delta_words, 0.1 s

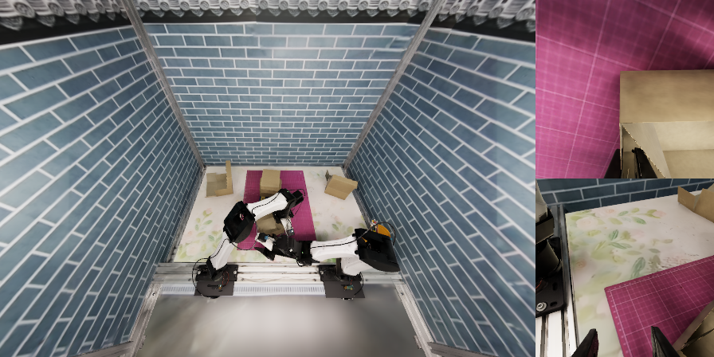R -39 767 227, -86 43 29, 32 -1 95, 41. L 84 815 370, -4 100 1, -94 -3 -34, 12. Camera 884, 1 76 64, 100 -1 0

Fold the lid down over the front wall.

R tipaway 0 close 1 L right 1 up 24 away 1 tipright 1 open 4
